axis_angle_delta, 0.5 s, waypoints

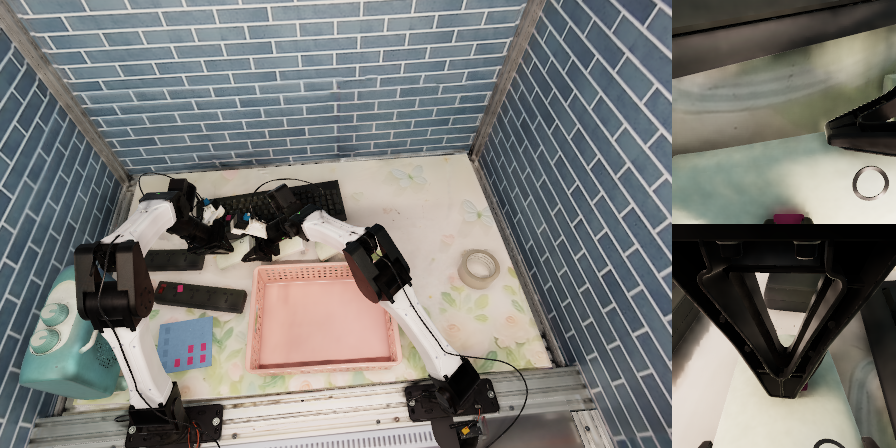R 412 165 48, -9 86 -51, 100 10 -1, 65. L 406 211 59, 5 -46 -89, -5 -89 46, 11. Camera -119 -46 904, 57 -4 -82, -9 -100 -1

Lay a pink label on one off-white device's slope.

right position: 0.0 0.0 0.0; rotation: -0.44 -0.80 0.40 0.1; gripper: 5.8
left position: -0.1 0.5 0.8; rotation: 0.94 0.14 -0.30 0.5; gripper: 2.4
